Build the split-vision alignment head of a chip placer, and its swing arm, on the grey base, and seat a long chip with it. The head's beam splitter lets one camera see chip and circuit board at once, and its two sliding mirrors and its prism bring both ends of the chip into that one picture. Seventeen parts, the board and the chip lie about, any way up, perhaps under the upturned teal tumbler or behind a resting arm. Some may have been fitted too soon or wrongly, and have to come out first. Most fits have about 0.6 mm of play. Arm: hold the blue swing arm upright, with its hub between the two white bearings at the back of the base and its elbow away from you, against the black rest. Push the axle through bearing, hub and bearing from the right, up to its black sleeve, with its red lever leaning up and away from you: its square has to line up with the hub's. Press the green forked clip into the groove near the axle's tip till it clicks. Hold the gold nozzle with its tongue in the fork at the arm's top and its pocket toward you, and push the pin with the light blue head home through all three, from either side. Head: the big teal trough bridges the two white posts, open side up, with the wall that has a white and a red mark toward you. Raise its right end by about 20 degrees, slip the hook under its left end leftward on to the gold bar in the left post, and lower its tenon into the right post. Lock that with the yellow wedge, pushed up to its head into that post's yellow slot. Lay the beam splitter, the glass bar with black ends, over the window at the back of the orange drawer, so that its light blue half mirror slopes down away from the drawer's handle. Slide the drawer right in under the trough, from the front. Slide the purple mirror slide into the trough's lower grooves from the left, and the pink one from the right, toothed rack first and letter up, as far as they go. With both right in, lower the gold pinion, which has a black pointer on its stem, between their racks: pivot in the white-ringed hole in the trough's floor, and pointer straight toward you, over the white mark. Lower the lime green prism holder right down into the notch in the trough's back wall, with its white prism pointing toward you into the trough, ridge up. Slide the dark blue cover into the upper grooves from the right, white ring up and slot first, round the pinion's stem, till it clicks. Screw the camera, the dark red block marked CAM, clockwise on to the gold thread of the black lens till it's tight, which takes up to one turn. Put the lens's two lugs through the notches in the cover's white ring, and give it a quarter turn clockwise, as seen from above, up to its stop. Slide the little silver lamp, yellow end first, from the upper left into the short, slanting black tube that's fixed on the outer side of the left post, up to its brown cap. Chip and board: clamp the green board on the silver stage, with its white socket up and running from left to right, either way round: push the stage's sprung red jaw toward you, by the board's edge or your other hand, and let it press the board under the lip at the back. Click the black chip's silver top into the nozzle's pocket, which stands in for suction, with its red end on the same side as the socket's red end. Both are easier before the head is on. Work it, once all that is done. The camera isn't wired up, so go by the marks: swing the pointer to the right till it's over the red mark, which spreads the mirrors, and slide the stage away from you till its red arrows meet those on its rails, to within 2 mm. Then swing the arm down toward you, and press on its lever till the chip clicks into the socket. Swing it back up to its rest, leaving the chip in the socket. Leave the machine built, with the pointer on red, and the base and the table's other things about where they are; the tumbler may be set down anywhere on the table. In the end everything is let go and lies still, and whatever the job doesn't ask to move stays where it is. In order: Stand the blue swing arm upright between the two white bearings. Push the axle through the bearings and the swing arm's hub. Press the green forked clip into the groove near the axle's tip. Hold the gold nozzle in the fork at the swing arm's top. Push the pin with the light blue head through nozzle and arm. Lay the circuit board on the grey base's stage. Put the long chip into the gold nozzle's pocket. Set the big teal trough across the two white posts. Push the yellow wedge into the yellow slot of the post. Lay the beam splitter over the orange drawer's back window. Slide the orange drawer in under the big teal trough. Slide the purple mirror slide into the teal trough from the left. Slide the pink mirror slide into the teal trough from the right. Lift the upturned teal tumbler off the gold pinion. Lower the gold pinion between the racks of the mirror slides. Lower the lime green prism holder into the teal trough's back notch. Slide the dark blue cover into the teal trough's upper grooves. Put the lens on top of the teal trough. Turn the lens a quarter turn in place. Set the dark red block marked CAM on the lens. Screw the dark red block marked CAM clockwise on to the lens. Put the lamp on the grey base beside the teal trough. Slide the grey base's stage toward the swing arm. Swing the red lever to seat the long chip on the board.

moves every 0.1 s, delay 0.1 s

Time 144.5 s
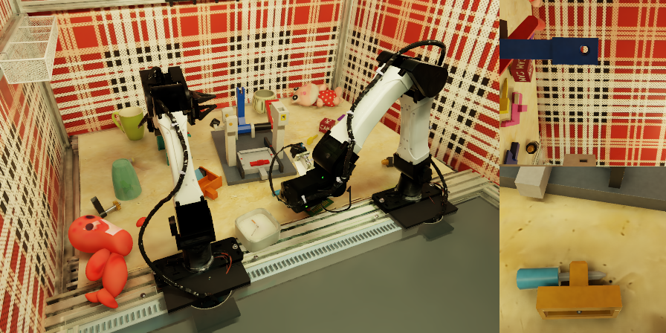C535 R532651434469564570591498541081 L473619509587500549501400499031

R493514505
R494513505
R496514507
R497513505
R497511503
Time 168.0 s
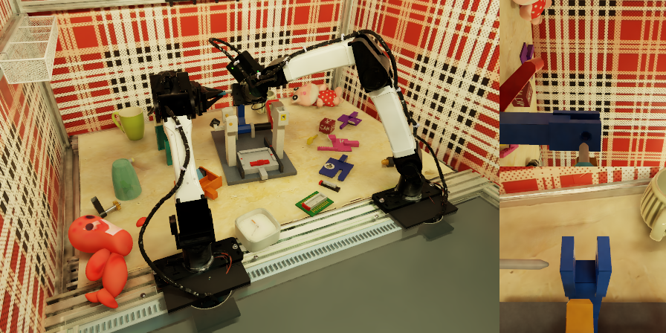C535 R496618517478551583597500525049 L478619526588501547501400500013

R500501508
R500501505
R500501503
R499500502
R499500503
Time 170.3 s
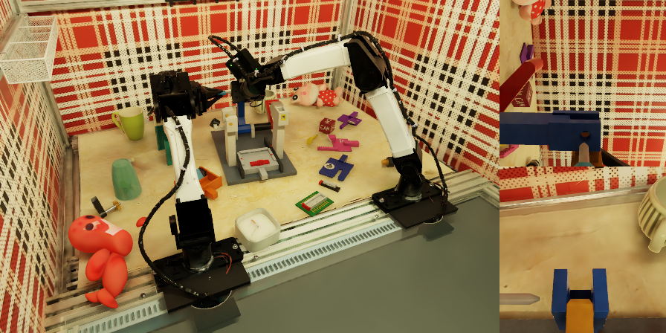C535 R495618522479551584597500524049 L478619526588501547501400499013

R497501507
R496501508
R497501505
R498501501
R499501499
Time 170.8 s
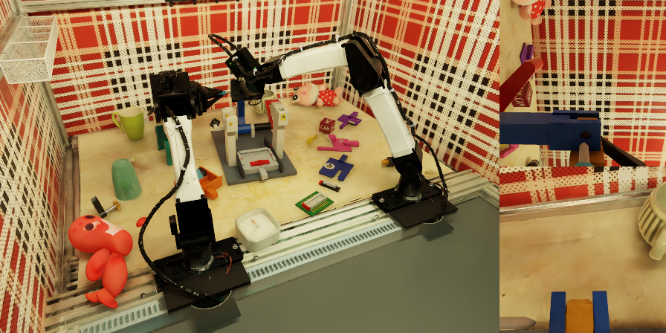C535 R495618525479551584597500524049 L478619526588501547501400499013

R499501499
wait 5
L505500501
R499501500 L509500501500501500490
L511500502
L512500502
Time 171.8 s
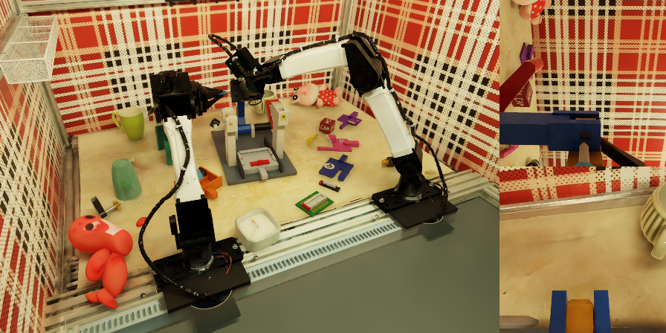C535 R495618524479551583597500525049 L478619526588501547501400499013

L509500502
L505500502
L505500502
L505500502
L505500502
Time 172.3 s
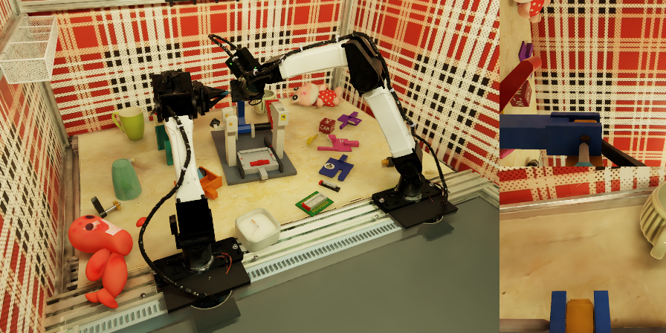C535 R495618525479551583597500525049 L480619526588501547501400499013

L504500501
L502500500
L502500500
L503500500
L503500500
L502500500
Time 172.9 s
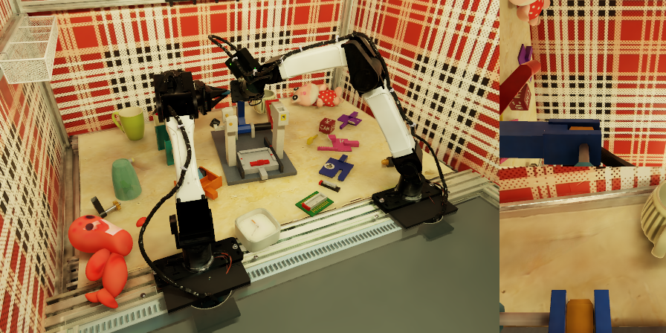C535 R495619525479552583597500525049 L482619527588501547502400499013

L501500500
hold
L501501500
L502500500
L502500500
L503500501
L503500501
L504500501
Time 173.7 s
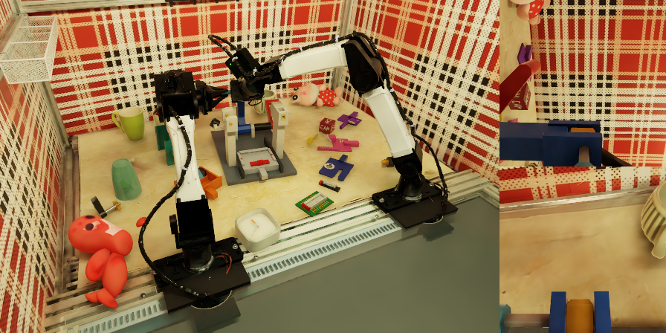C535 R494619525479551583597500525049 L482619527588501547501400499013

L504501501
L505501501
L506500501
L507500501
L507500501
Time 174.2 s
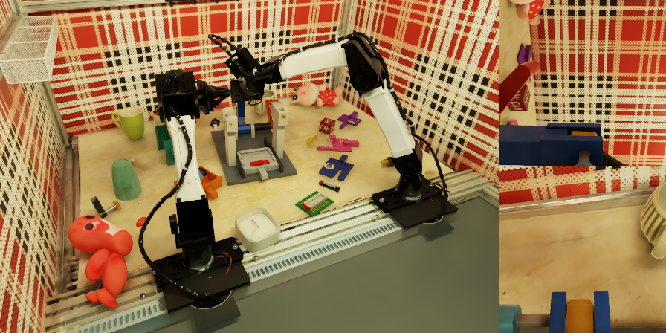C535 R494618525479551583597500525049 L484619527588501547501400500013

L504500501
L502500500
hold
hold
hold
R500500500500500500514
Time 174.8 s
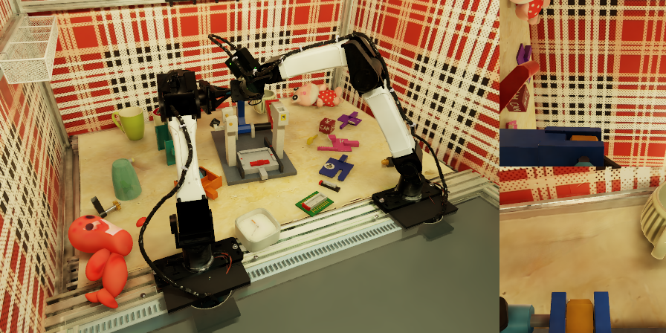C535 R494618525479551583597500525049 L485619528588501547501400500013

R501500500500501500511
R501500500499501500510
hold
hold
R502503499
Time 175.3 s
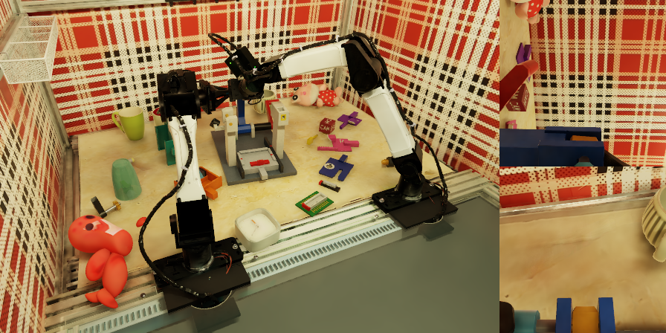C535 R494617525478551583597501525060 L485619528588501547501400500013

R502504499
R502503499
hold
hold
hold
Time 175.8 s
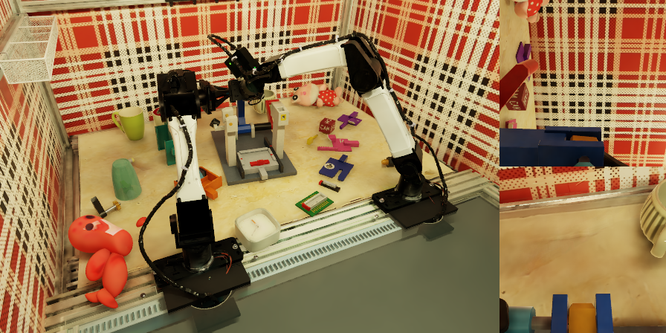C535 R495619525479552583597500524060 L485619528588501547502400499013

L503501501
L507501501500500499490
L509501501
L509501501500501499490
L510502501
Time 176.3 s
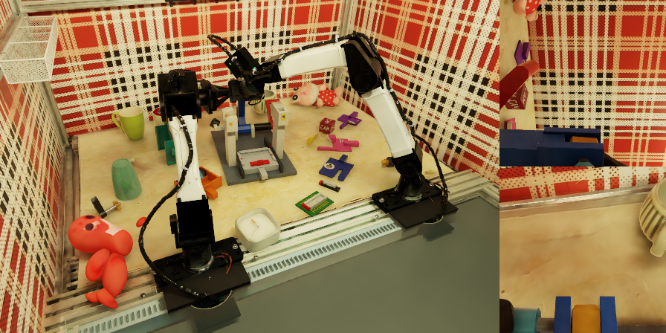C535 R495619525479552583597500524060 L486618527589501546501400499013

L511502502
L513502502
L513502502
L510502502
L508502502
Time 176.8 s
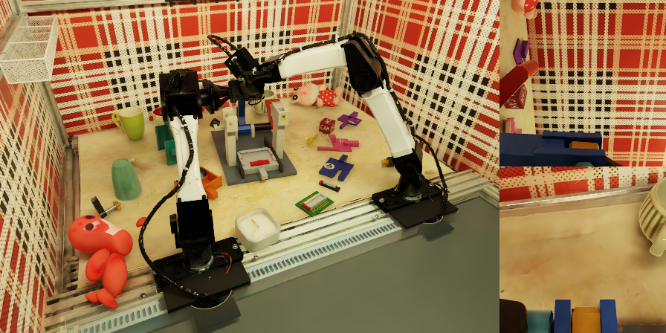C535 R495619525480552583597500524060 L488618527589501545501400499013

L508502502
L508501501
R498498500 L506502500
R498498500 L506501500
R499499500 L506501499
